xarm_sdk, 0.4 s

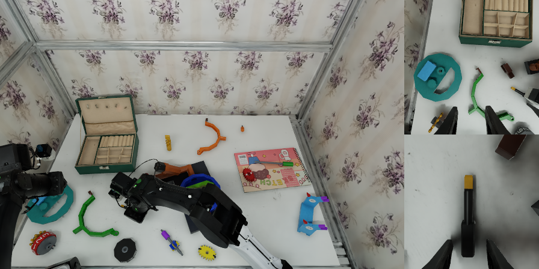R 232 154 17, 10 24 -97, 92 -39 0, 40. L 245 375 202, 50 6 -87, 14 -99 1, 32. Camera -113 -62 867, 65 -1 -76, 0 -100 2
right.set_servo_cartesian([231.7, 154.0, 17.0, -179.7, -15.1, 66.9])
right.set_gripper_position(385)
left.set_servo_cartesian([245.3, 374.5, 202.3, 179.6, -30.0, 8.2])
left.set_gripper_position(307)

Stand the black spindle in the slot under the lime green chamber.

right.set_servo_cartesian([230.5, 154.0, 16.6, -179.7, -15.1, 66.9])
right.set_gripper_position(137)
left.set_servo_cartesian([245.3, 374.4, 202.3, 179.6, -30.0, 8.2])
left.set_gripper_position(306)
